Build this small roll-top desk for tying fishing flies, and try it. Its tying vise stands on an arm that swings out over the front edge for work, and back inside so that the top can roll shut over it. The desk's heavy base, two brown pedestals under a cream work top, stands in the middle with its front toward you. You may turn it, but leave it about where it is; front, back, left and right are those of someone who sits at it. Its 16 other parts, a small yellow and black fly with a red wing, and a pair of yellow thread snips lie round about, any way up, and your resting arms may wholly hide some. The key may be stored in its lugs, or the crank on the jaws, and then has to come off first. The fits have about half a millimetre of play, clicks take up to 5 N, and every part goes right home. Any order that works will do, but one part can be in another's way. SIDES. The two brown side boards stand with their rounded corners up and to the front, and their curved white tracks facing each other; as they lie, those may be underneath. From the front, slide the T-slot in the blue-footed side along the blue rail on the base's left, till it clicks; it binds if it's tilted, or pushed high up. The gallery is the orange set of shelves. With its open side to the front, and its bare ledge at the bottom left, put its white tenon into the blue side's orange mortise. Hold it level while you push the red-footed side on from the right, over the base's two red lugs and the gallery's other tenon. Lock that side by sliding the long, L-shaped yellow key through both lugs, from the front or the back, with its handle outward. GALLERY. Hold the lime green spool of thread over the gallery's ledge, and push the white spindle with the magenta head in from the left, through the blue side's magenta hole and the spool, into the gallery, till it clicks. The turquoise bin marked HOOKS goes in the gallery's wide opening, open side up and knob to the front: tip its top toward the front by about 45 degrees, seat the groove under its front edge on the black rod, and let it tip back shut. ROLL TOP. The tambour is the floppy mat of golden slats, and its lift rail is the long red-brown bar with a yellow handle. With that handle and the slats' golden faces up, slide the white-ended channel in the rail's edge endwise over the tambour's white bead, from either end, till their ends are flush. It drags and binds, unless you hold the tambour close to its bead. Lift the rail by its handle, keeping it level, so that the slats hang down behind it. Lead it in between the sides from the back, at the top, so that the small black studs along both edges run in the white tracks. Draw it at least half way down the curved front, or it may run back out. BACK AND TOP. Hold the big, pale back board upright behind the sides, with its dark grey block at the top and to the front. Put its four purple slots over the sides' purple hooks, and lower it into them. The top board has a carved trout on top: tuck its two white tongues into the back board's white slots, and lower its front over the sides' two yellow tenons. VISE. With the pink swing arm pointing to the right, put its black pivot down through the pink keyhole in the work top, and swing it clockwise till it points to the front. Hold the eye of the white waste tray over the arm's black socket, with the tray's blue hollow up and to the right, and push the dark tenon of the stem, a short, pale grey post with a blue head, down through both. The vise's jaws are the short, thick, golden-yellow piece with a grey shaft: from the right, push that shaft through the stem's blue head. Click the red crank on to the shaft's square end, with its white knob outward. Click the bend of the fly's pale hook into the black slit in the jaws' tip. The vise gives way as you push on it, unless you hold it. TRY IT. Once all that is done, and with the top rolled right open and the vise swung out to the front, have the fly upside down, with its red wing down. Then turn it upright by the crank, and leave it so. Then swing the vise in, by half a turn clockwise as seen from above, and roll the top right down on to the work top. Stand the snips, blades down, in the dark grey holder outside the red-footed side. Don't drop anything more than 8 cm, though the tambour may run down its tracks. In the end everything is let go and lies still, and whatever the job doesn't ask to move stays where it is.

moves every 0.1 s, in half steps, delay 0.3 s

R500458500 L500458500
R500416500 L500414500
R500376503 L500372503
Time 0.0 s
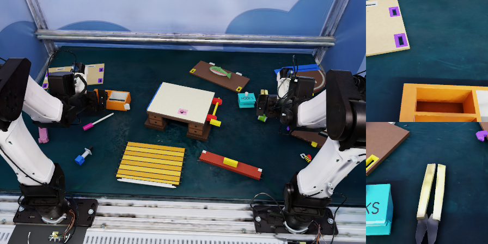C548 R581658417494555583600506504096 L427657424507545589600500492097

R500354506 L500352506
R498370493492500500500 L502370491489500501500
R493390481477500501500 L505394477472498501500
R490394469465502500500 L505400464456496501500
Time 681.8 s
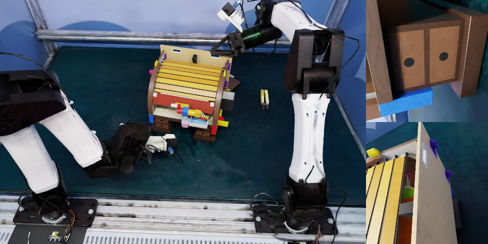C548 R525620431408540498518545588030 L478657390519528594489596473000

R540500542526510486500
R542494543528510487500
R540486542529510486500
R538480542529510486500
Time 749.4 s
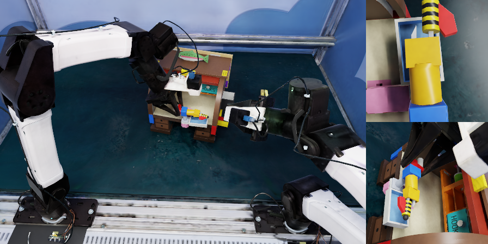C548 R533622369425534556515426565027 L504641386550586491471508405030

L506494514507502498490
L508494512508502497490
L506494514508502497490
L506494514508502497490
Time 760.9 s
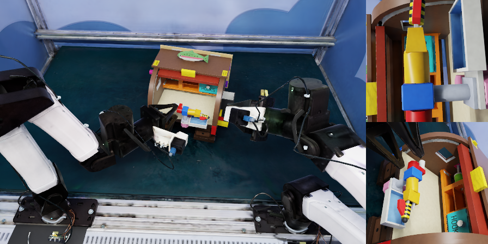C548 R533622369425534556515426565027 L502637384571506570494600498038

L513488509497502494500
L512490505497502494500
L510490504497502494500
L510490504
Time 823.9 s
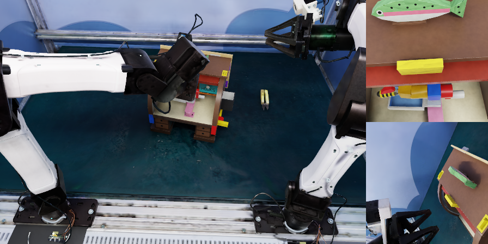C548 R557590404408519533532586540032 L505618394517554582597507475054

L500496503
hold
hold
hold
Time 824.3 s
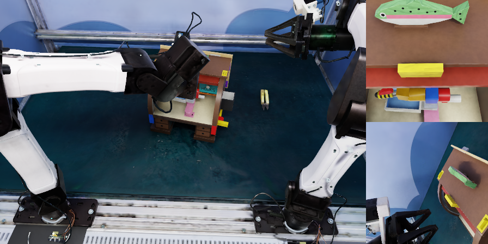C548 R557590404408519533532586540032 L505617395517554583597504477054

hold
hold
hold
L502508521
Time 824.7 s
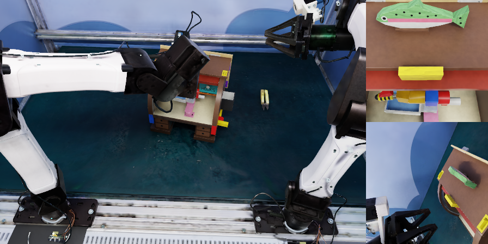C548 R557590404408519533532586540032 L505617395517553583597503478054

L506512541
L509512538
L511512542
L516504539
L519498539498504496500
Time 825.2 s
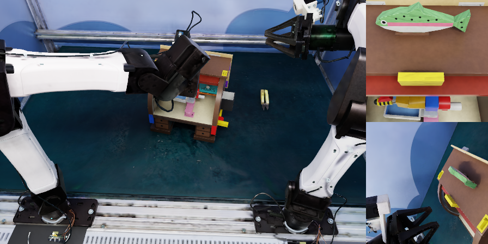C548 R557590404408519533532586540032 L505618397516552584598504479054

L519500536498504496500
L517502529498506496500
L517504523498506496500
L514500518498506496500
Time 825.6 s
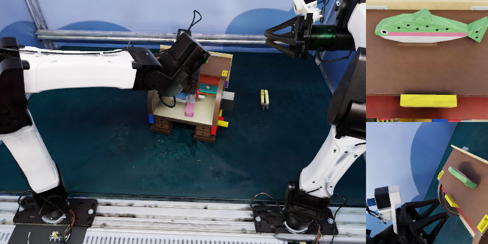C548 R557590404408519533532586540032 L506620403514553584598505480054

L514502518498506496500
L512502519
L512506522
L512506519
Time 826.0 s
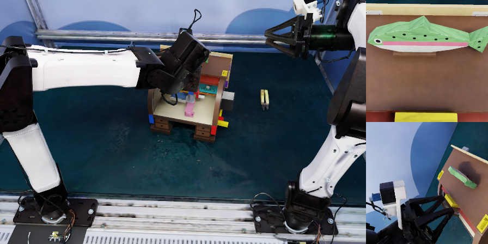C548 R557590404408519533532586540032 L507621406516552584598504479054

L512504514
L510498509
L509496508
L508496510
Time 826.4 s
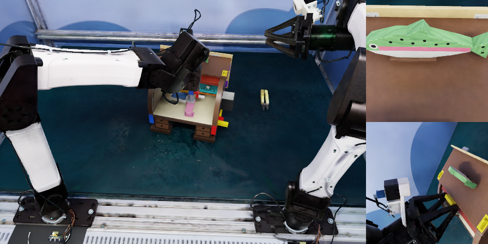C548 R557590404408519533532586540032 L507623408516553584598504479054

L508496510
L507496507
L506496503
hold
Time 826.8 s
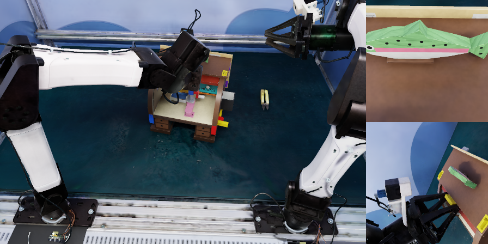C548 R557590404408519533532586540032 L508623409517553583598503479054

hold
hold
L500500500500500500495
L499500501500498500495
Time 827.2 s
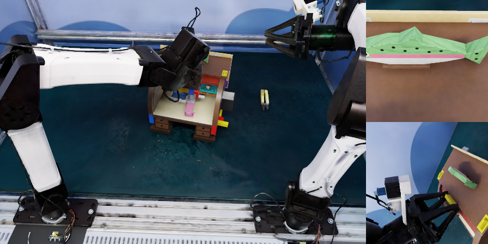C548 R557590404408519533532586540032 L509622409518553583597502477054

L499500501500498500495
L499502501500498500495
L497502500499498501495
L497502500500498503495
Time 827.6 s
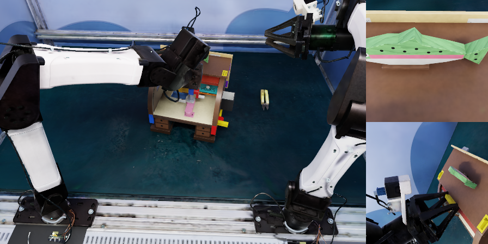C548 R557590404408519533532586540032 L509622409518553583597502477049

L499502499499498501495
L499504499499500501495
L499504499500500500495
L499504499500500500495
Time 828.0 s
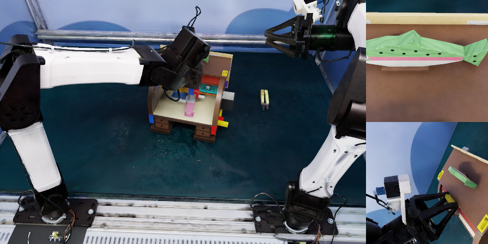C548 R557590404408519533532586540032 L509622409518553583597502477043

L499504499500500500495
L499504499500500500495
L499504499500500500509
hold
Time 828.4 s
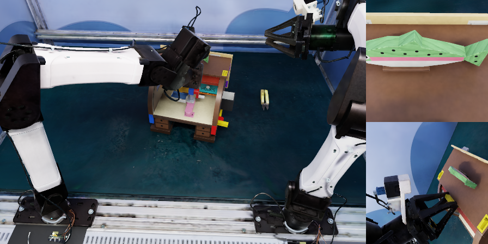C548 R557590404408519533532586540032 L509622409518553583597503477040

hold
hold
hold
hold
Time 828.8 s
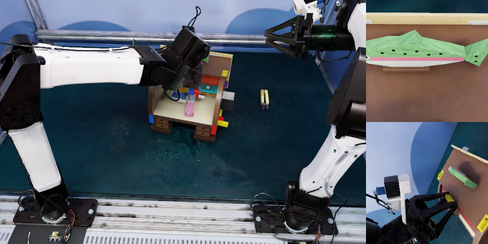C548 R557590404408519533532586540032 L509622409518553583597503477040

L499504499
L499504499
L499504499
L499504499
L499504499
hold
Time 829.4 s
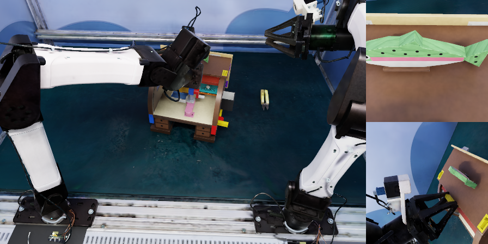C548 R557590404408519533532586540032 L509622409518552583597502478040

L499504499
L500500497500500500500
L501496496504498498500
L500494492506498497500
L498494490508498497500
L496496483508498497500
L495498476508498497500
L493500472507498498500
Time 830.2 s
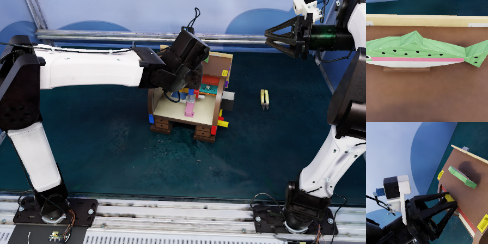C548 R557590404408519533532586540032 L509622409518550585598502478040

L491502471
L491504471504498498500
L491504471504498498500
L493506469506498500500
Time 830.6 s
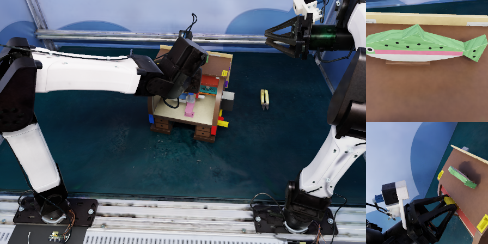C548 R557590404408519533532586540032 L508622407518546587598501479040

L491508471
L493510469503498500500
L491512471503498500500
L493512472503498500500
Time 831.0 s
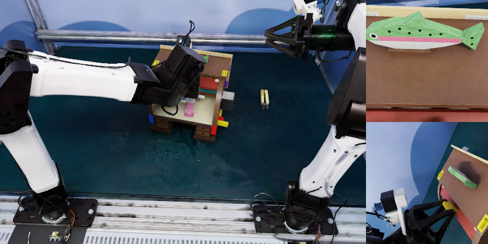C548 R557590404408519533532586540032 L507623404519543589598500479040

L493512472503500500500
L493512472503500500500
L493514472503500500500
L493514475
